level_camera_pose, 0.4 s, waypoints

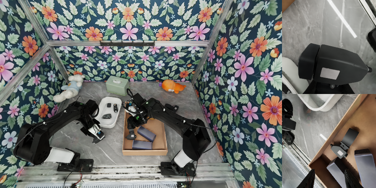R -46 730 353, -45 89 -7, 72 41 56, 51. L -278 797 327, 20 96 -21, -63 -4 -78, 35. Camera 882, 1 77 64, 100 -1 0
R488682338455589493572541556051 L431699332520596479437496422035

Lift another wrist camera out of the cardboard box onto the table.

R488686345475595484590529534051 L419707340504600498441500419000
